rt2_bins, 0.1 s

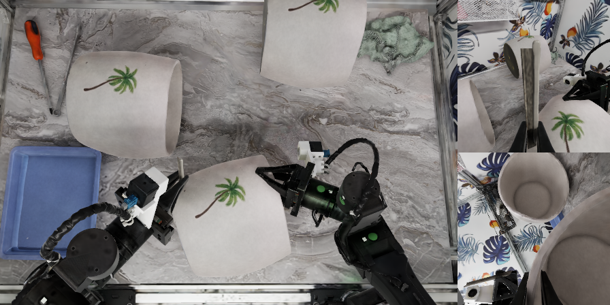R 280 -72 201, 38 90 -22, -45 -3 -89, 12. L 259 75 302, 72 -62 -30, -63 -77 10, 11. Camera 199 5 902, 17 -2 -98, 0 -100 2

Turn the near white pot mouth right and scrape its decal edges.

0 129 125 124 127 131 122 255 126 125 127 128 128 125 255
